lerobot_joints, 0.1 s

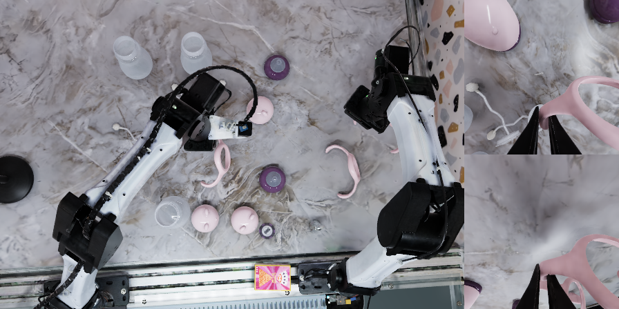R joints -10 119 90 -61 0 31, 386 -375 50, 0 -1 -100, -65 -76 0, 11. L joints -39 132 112 -61 10 57, 365 -11 53, 0 -22 -97, -100 9 -2, 11. Camera 221 -45 943, 10 -2 -99, -6 -100 1
{"right_j1.pos": -9.9, "right_j2.pos": 118.9, "right_j3.pos": 90.3, "right_j4.pos": -61.3, "right_j5.pos": 0.1, "right_j6.pos": 30.9, "right_grip.pos": 12, "left_j1.pos": -38.6, "left_j2.pos": 132.3, "left_j3.pos": 111.9, "left_j4.pos": -61.3, "left_j5.pos": 9.7, "left_j6.pos": 56.9, "left_grip.pos": 12}

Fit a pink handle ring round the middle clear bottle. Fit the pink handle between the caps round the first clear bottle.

{"right_j1.pos": -9.9, "right_j2.pos": 118.9, "right_j3.pos": 90.3, "right_j4.pos": -61.3, "right_j5.pos": 0.1, "right_j6.pos": 30.9, "right_grip.pos": 0, "left_j1.pos": -33.8, "left_j2.pos": 123.1, "left_j3.pos": 99.9, "left_j4.pos": -47.3, "left_j5.pos": 13.8, "left_j6.pos": 55.7, "left_grip.pos": 0}
